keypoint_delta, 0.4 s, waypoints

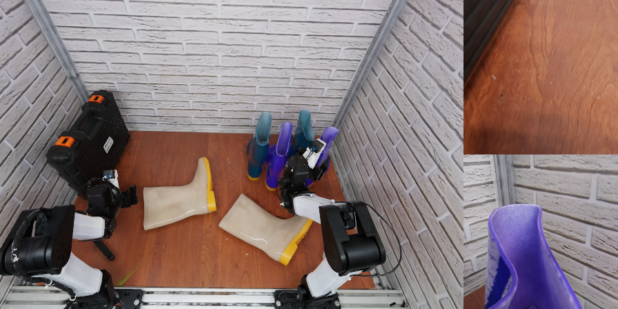R 334 638 536, 72 1 70, 70 0 -72, 68. L -402 809 482, -14 49 86, 99 0 16, 94. Camera 868, 3 77 64, 100 -4 0

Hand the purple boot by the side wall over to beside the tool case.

R503505507519503476463503540
